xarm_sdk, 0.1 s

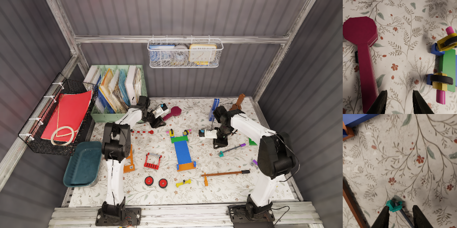R 324 -188 79, -5 15 -99, 98 -18 -8, 31. L 491 107 69, 21 -67 -72, -91 -40 10, 33. Camera -107 67 894, 63 -1 -78, -2 -100 0
right.set_servo_cartesian([323.5, -188.0, 78.5, -175.5, -7.7, 79.1])
right.set_gripper_position(293)
left.set_servo_cartesian([491.4, 106.8, 69.3, 171.8, -43.6, -60.8])
left.set_gripper_position(321)

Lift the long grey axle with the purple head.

right.set_servo_cartesian([314.1, -206.6, 90.1, -180.1, -5.8, 94.3])
right.set_gripper_position(292)
left.set_servo_cartesian([491.5, 106.7, 69.4, 171.8, -43.6, -60.8])
left.set_gripper_position(317)
